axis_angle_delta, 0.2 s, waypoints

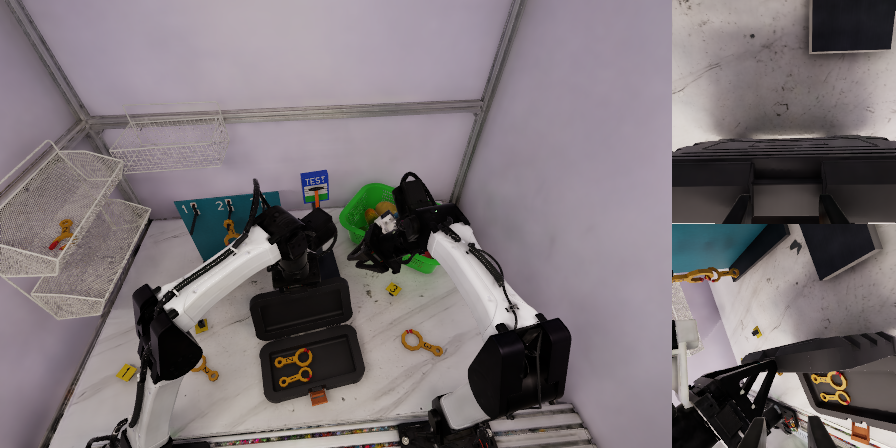R 309 -140 253, 23 68 -70, -26 -65 -72, 24. L 298 -1 181, 20 3 -98, 11 -99 -1, 36. Camera -126 -65 822, 69 -5 -72, -8 -100 -1

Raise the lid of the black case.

right position: 0.0 0.0 0.0; rotation: -0.10 -0.68 0.73 0.1; gripper: 2.3
left position: -0.1 -0.3 -0.1; rotation: -0.48 0.87 0.04 0.7; gripper: 2.2
